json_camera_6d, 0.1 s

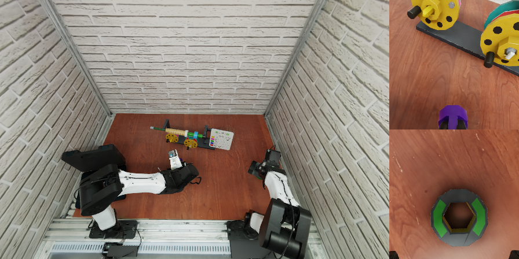R 352 226 858, 23 24 94, 87 38 -31, 92. L -78 174 863, -3 -35 94, 96 -28 -7, 7. Camera 881, 0 -63 -78
{"right": {"position": [0.352, 0.226, 0.858], "rotation": [0.433, -0.894, 0.117, 0.871, 0.381, -0.310], "gripper": 0.092}, "left": {"position": [-0.078, 0.174, 0.863], "rotation": [-0.287, -0.895, -0.341, 0.957, -0.279, -0.072], "gripper": 0.007}}

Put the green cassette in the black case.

{"right": {"position": [0.352, 0.226, 0.858], "rotation": [0.433, -0.894, 0.117, 0.872, 0.381, -0.308], "gripper": 0.093}, "left": {"position": [-0.060, 0.158, 0.856], "rotation": [-0.188, -0.822, -0.538, 0.981, -0.130, -0.144], "gripper": 0.000}}
